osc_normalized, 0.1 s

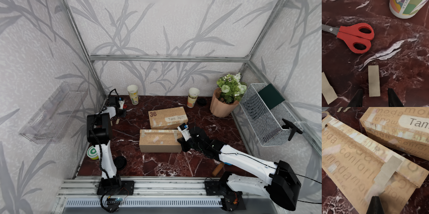R 229 -59 140, 49 57 -66, 63 -76 -19, 0. L 515 358 38, 56 -7 -83, -11 -99 1, 33. Camera -139 61 879, 65 -1 -76, 0 -100 1

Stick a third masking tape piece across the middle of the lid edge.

[0.000, 0.000, 0.000, 0.000, 0.000, 0.000, 1.00, -0.002, 0.004, -0.021, -0.002, -0.002, 0.012, 0.28]
